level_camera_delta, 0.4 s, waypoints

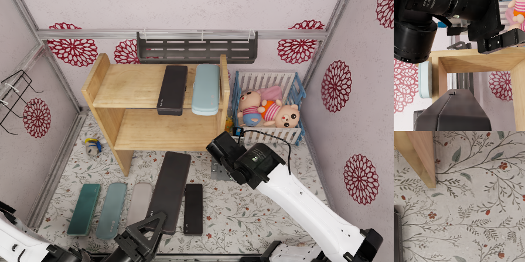R 111 619 361, 7 85 53, 100 -3 -10, 91. L -82 512 166, 63 1 78, -5 100 2, 26. Camera 883, 0 77 64, 100 0 0

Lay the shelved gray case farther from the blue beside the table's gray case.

R503491498500500503501 L508556504498500496474
